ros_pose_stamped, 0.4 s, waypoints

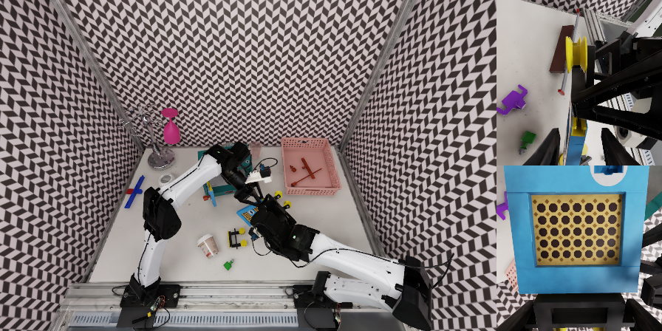R 251 -145 209, 90 -5 -44, 37 65 67, 83. L 268 -86 210, -41 -68 -61, -90 18 40, 38. Camera -119 -55 878, 64 1 -77, 0 -100 -1
right_pose: {position: {x: 0.2509, y: -0.1454, z: 0.2092}, orientation: {x: 0.369, y: 0.765, z: 0.200, w: 0.489}}
right_gripper: {position: 0.0826}
left_pose: {position: {x: 0.2675, y: -0.0863, z: 0.2097}, orientation: {x: 0.632, y: -0.636, z: 0.110, w: 0.429}}
left_gripper: {position: 0.0384}

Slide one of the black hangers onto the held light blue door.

right_pose: {position: {x: 0.2509, y: -0.1454, z: 0.2092}, orientation: {x: 0.368, y: 0.765, z: 0.200, w: 0.489}}
right_gripper: {position: 0.0413}
left_pose: {position: {x: 0.2970, y: -0.0517, z: 0.2259}, orientation: {x: 0.665, y: -0.602, z: 0.164, w: 0.411}}
left_gripper: {position: 0.0396}
